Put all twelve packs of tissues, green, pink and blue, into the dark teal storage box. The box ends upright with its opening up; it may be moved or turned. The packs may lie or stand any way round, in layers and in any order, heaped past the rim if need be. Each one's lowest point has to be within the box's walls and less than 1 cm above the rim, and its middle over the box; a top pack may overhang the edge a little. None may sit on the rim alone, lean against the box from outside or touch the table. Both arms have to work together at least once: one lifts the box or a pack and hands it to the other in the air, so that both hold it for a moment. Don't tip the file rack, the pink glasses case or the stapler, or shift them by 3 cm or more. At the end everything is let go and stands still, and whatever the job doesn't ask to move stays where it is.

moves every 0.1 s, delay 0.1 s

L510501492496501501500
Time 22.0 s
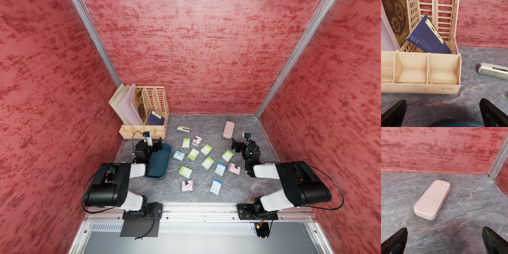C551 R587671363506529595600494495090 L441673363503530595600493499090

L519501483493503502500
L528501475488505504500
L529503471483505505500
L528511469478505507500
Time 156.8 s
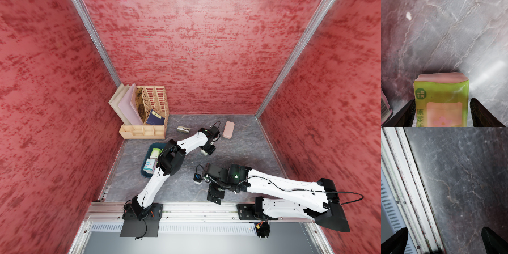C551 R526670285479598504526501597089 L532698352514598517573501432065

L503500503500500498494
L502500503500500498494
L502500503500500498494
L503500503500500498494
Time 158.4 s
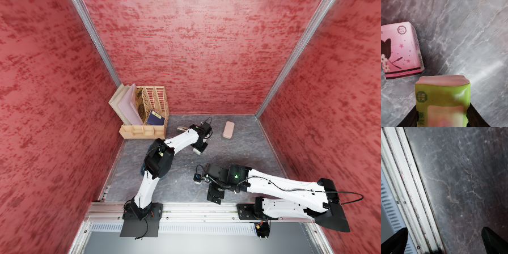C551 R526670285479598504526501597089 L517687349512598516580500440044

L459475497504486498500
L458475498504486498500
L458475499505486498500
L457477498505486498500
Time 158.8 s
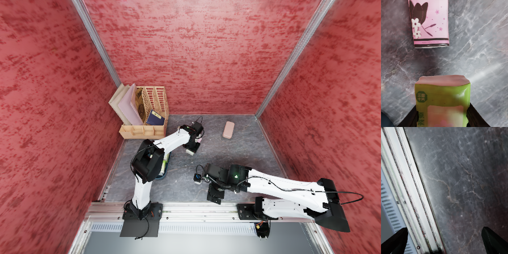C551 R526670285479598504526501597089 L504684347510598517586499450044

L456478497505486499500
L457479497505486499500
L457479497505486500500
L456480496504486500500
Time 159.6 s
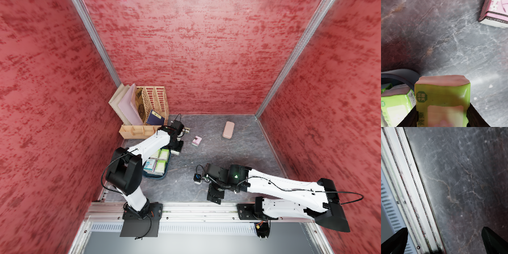C551 R526670285479598504526501597089 L479678345507598521596499473044

L468486492502490501500
L472488491501492502500
L475490492501493502500
L475490491501494502500
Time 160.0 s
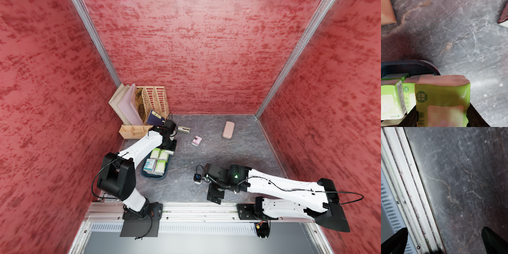C551 R526670285479598504526501597089 L470676344506597523598498481044

L476490491501494502500
L482490492502496502500
L484491493501497502500
L485491493
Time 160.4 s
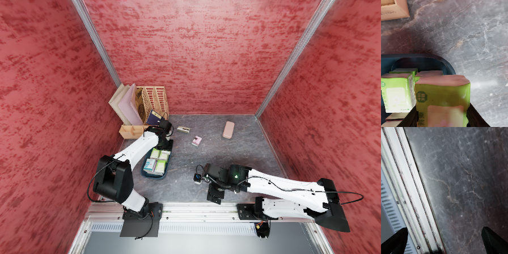C551 R526670285479598504526501597089 L465675343505597523599499486044

L484491493
L484490493
L485490492502498501500
L488491492
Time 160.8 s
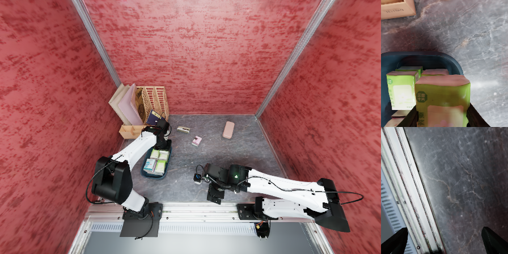C551 R526670285479598504526501597089 L462674343504597523599499488044

L491492493
L494493494
L495493494
L495493494
L495493495
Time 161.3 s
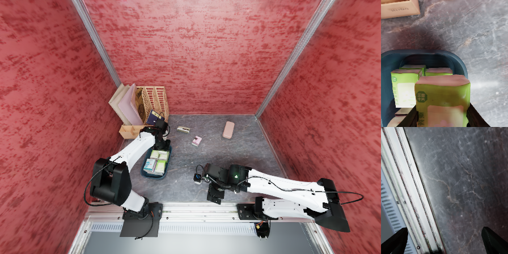C551 R526670285479598504526501597089 L461674343503597523599499488044

L495493496
L496496497
L497499498
L498501499
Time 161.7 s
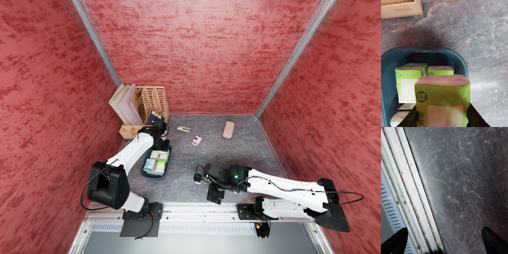C551 R526670285479598504526501597089 L460672342504597524599499489044

hold
hold
hold
hold
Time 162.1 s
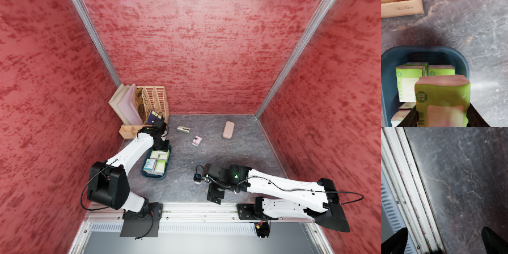C551 R526670285479598504526501597089 L460672341503597524599500489044

hold
L500511500
L500522500
L500528501
L502526506
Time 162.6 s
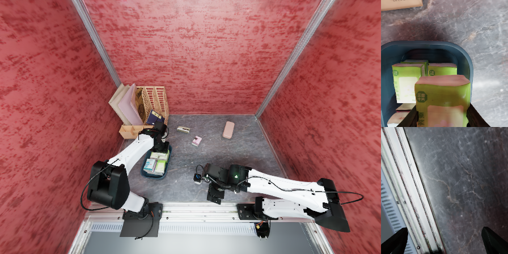C551 R526670285479598504526501597089 L459676339502598522599500489044

L503519510503500499500
L503516511503500499500
L503512510
L502509508
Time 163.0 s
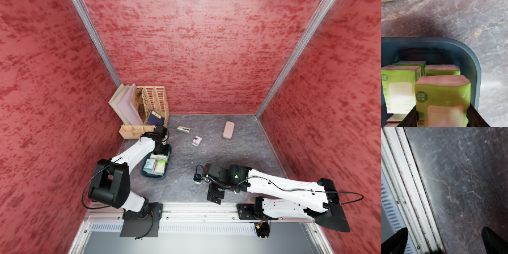C551 R526670285479598504526501597089 L459682340502597523599500489044

L502506507501500500515
L502505505501500500515
L502505504500500500509
L502505504
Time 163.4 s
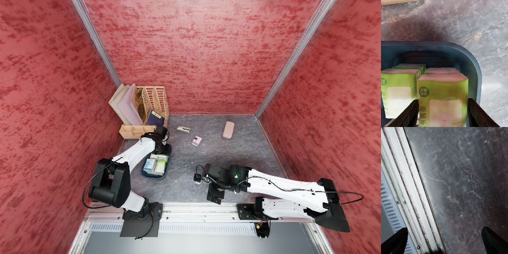C551 R526670285479598504526501597089 L459682341503597524599500489058

L501505502
L501503502
L501485501
L501469501
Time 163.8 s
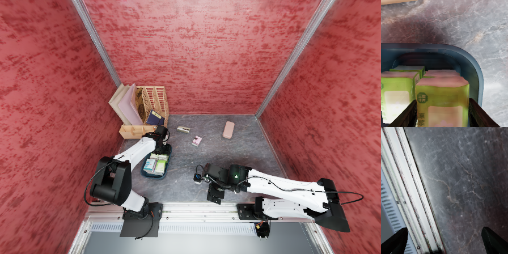C551 R526670285479598504526501597089 L459684341502597524599500489058

L510458505500501500512
L518452510501503500512
L527465511500505500507
L534483509497506501500
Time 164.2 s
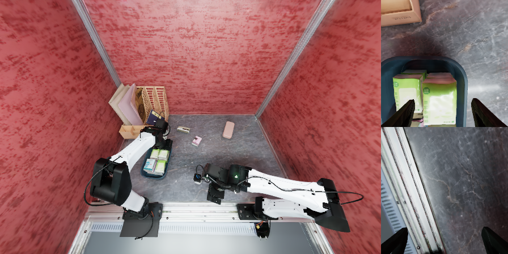C551 R526670285479598504526501597089 L462672346504596528599500487069

L536501509495507501500
L537506511495507501500
L537505514497506500500
L538503517499506500500
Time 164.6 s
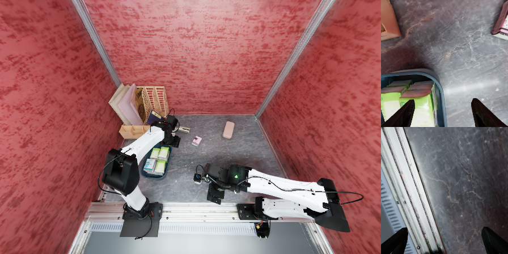C551 R526670285479598504526501597089 L474672350505597524597501478070

L538504517500507500500
L538506517500507500500
L538508518500507500500
L538508519500508500500
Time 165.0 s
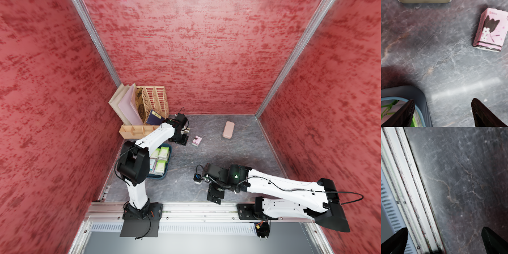C551 R526670285479598504526501597089 L486675356507597523595501470070

L538508518500508500500
L538508517500509500500
L539508516499509500500
L536508514499509500500
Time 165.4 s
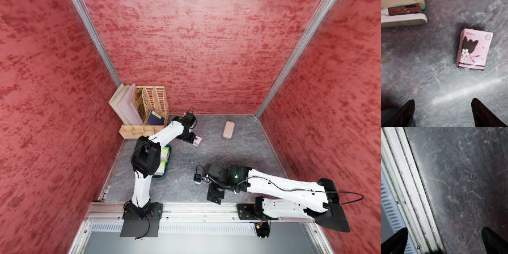C551 R526670285479598504526501597089 L498680363509597523593501463070

L527506508499507500500
L521505504498506500500
L519503503498506500500
L520502505498505500500
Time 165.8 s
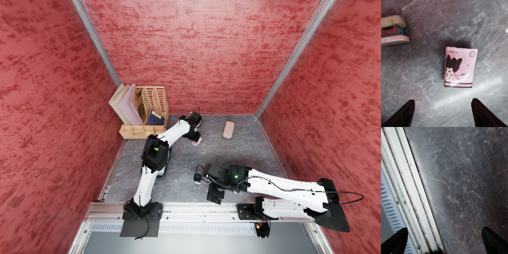C551 R526670285479598504526501597089 L506682368510597523590501457070

L519504502498505500500
L514503498497504500500
L512503497497504500500
L511502498497503500500
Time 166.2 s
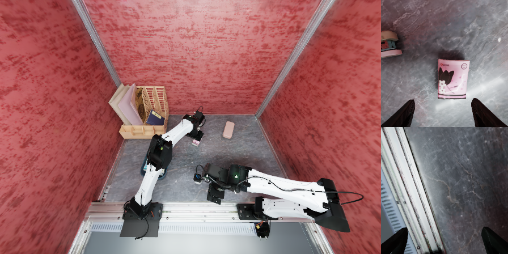C551 R526670285479598504526501597089 L511684370510597523589502454070

L512502499498503500500
L513503497497503500500
L512503497497503500500
L511502497497502500500
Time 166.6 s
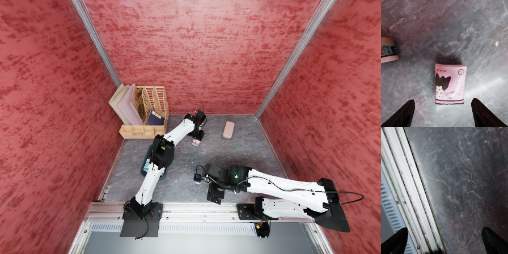C551 R526670285479598504526501597089 L513684372510597523588502453070

L507501495498502500500
L505501494498502500500
L504500493
L504501493
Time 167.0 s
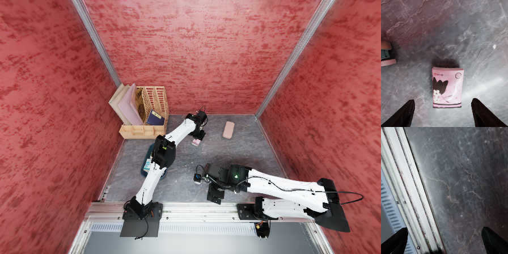C551 R526670285479598504526501597089 L514685373511597523588502453070

L504500493
L504500494
L502500495
L501500498
hold
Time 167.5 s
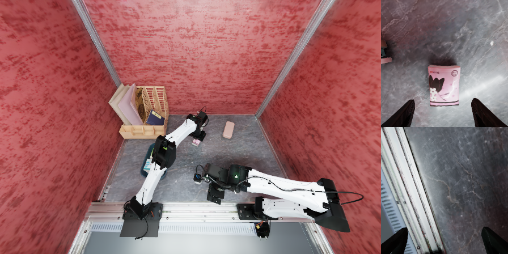C551 R526670285479598504526501597089 L515685371510597522587502451070

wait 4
L501511503
L503522505500499499500
L503531505
L503539505
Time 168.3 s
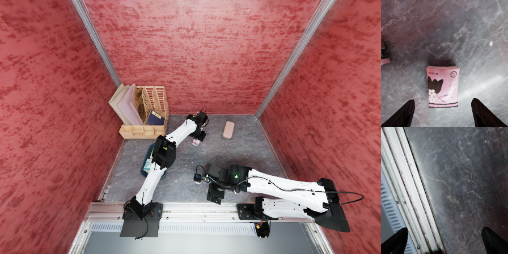C551 R526670285479598504526501597089 L516687371511597522587501451070

L502536504
L503530506
L503519506501499499495
L503512505501499499495
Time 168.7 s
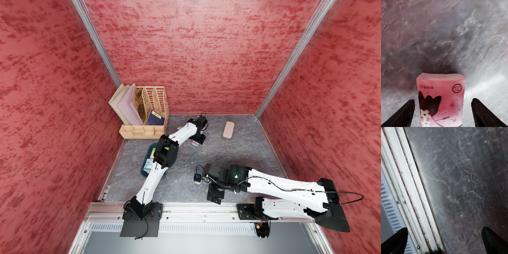C551 R526670285479598504526501597089 L516696371510597520587501451069

L502508503501499499494
L501506502501499499494
L500506502501499499494
L499506501500499500494
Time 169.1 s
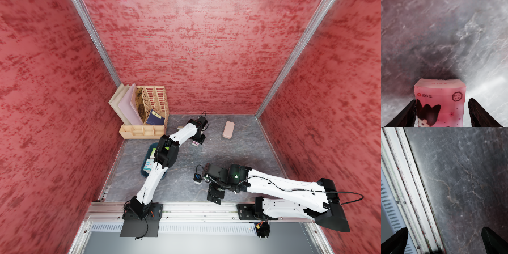C551 R526670285479598504526501597089 L517698372511597521587501451061

L500503500500500500494
L501501501500500500494
L500501501500500500494
L500501500500500500494
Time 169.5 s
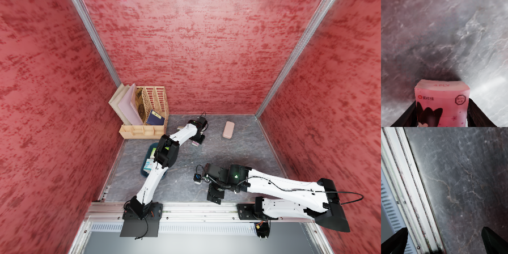C551 R526670285479598504526501597089 L517698372511597521587501451053

L500486500500500500494
L500470500500500500494
L491453496500498500494
L482441493500496500494
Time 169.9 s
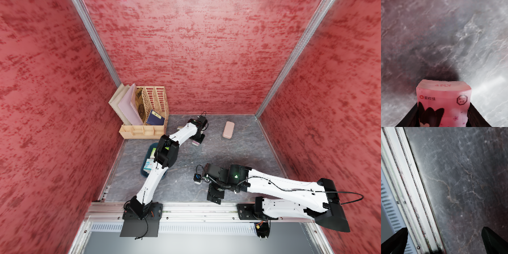C551 R526670285479598504526501597089 L517695373511597521587501451045

L472443486499494501494
L467438486500493500495
L465437488502492499495
L464444485502492499507
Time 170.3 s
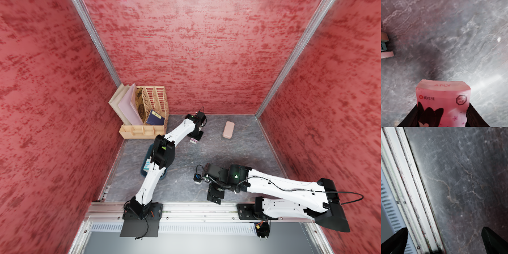C551 R526670285479598504526501597089 L511683370510597520589501454044

L462455483501492499500
L460462481500492500500
L458466482500492500500
L457467482501492499500
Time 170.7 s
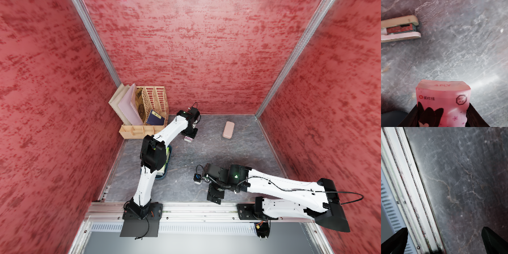C551 R526670285479598504526501597089 L501673366508598520592500461044

L456471481502493499500
L456475481502493499500
L457479483504493499500
L459483485504494499500
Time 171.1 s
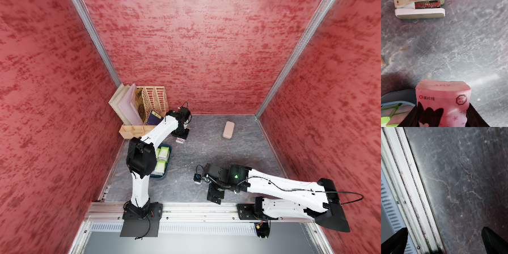C551 R526670285479598504526501597089 L487669360506598519595501469044

L459487486504494499500
L460489487505495498500
L460492487505495498500
L460493486505496499500
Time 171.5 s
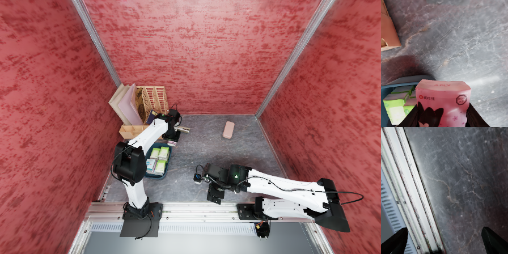C551 R526670285479598504526501597089 L473669355504598519597501477044

L462494487506496499500
L462495487506496499500
L462495487505496499500
L464494489505496499500
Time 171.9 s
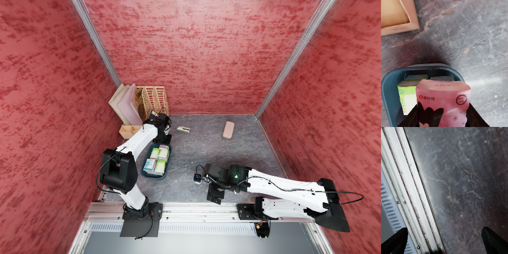C551 R526670285479598504526501597089 L460672350502598519599501484044

L474493493505498499500
L479493493505500499500
L483493494504501499500
L483493493504500499500
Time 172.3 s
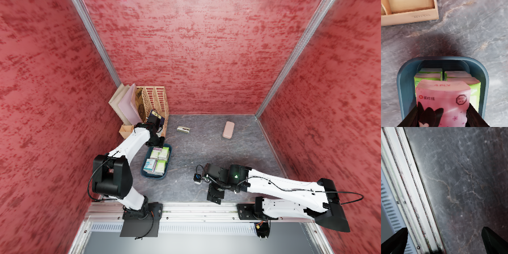C551 R526670285479598504526501597089 L451673347502598520599500488044

L485493494504500500500
L489492495504501500500
L491491496504501500500
L492491497504501500500
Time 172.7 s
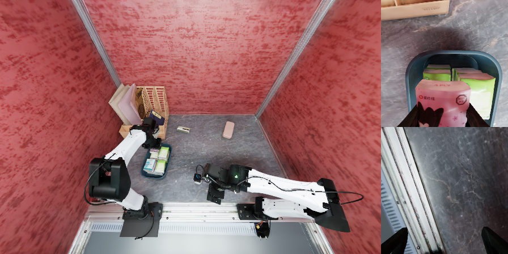C551 R526670285479598504526501597089 L447674345502598521599500490044

L491492496504501500500
L491492495503501500500
L490492495503501500500
L492491496503501499500
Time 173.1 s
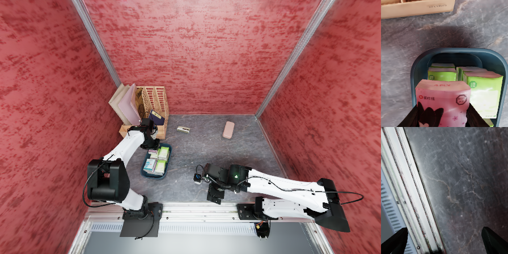C551 R526670285479598504526501597089 L444674344502598521599500490044

L496491497503501499500
L498491498503501500500
L500491498503501500500
L500491498503501500500
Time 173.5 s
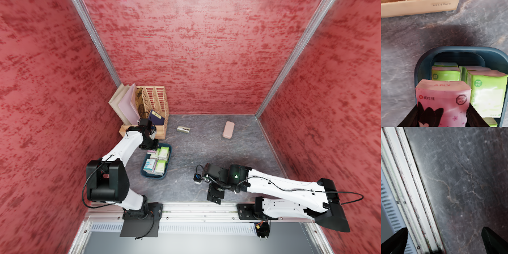C551 R526670285479598504526501597089 L443675344502598521600500490044

L499491498503501500500
L499492498503501500500
L500495498
hold
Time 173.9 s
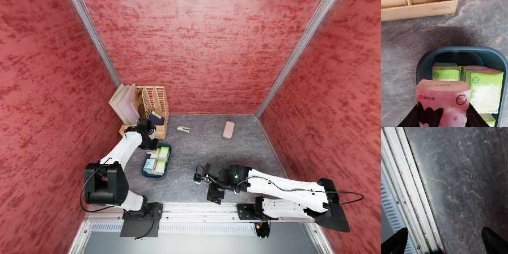C551 R526670285479598504526501597089 L443672344502597524599500489044

hold
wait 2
L501512500500501500500
L503523500500503500500
L503528500
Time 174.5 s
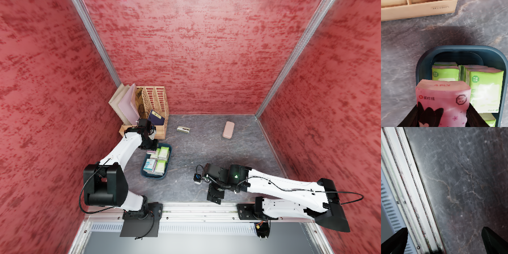C551 R526670285479598504526501597089 L443674343502597523599500489044

L503527504
L502520508
L502517508
L502512507
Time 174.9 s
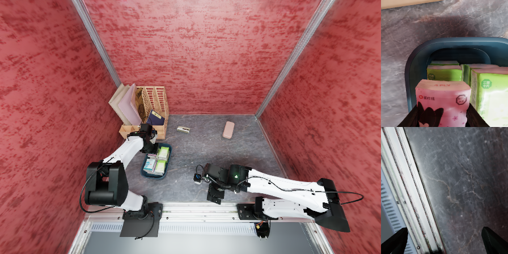C551 R526670285479598504526501597089 L443681342503597523599500487044

L502509506
L502507505500500500516
L502506503499500500516
L502506502499500500510
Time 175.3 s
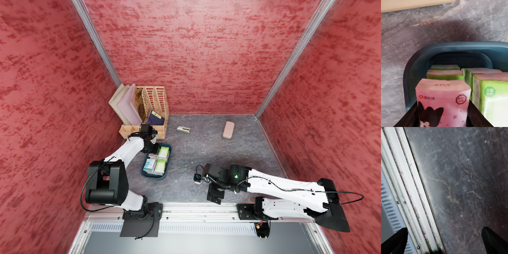C551 R526670285479598504526501597089 L443682343503597525599500487054

L502506501
L502506501
L502505500
L501490500
